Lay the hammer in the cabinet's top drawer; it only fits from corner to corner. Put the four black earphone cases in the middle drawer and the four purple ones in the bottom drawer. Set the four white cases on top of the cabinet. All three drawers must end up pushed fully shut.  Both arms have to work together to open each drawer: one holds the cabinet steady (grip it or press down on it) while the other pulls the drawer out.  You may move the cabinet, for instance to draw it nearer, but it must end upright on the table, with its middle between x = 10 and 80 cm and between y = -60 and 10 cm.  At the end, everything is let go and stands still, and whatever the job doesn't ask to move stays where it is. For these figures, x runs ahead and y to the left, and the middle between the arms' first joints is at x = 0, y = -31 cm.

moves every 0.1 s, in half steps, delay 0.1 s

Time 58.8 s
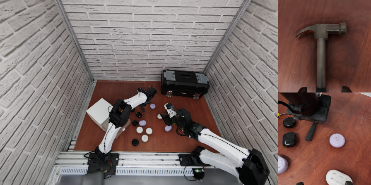C551 R549680348450551570581501558043 L510709389482587546593500536037

L492528514
L489528510
L489532507497500501500
L487534506
L487534506
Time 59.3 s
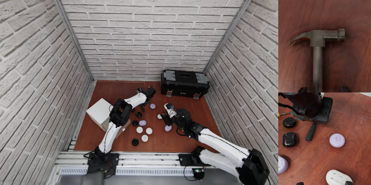C551 R549680348450551570581501558043 L510712392483586548593498536037

L488528504
L487522502
L489518498494502501500
L490516496493502503500
L490516496493502503500
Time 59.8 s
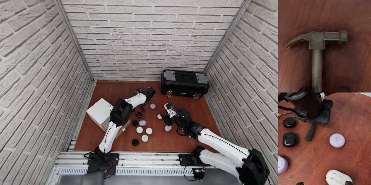C551 R549680348450551570581501558043 L509714393483586548593498537037

L489516498493502503500
L490512496
L493508496
L499504494
L501504494
